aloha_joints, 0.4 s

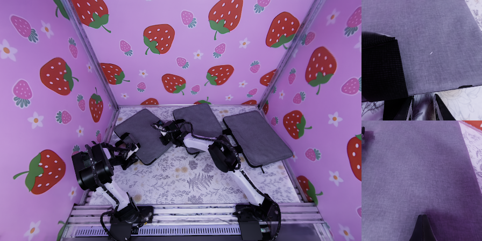R joints 48 144 111 -5 0 0, 442 189 46, 51 59 -63, 75 -66 0, 0. L joints 31 101 44 -26 44 81, 295 346 16, 42 -56 -72, -79 -61 1, 28. Camera -123 63 879, 64 0 -77, -1 -100 -1
[0.540, 1.768, 0.761, -0.459, 0.765, 1.420, 0.30, 0.843, 2.519, 1.946, -0.094, -0.007, -0.005, 0.00]

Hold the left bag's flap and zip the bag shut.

[0.528, 1.707, 0.718, -0.457, 0.766, 1.386, 0.43, 0.843, 2.532, 1.937, -0.104, -0.004, -0.008, 0.00]
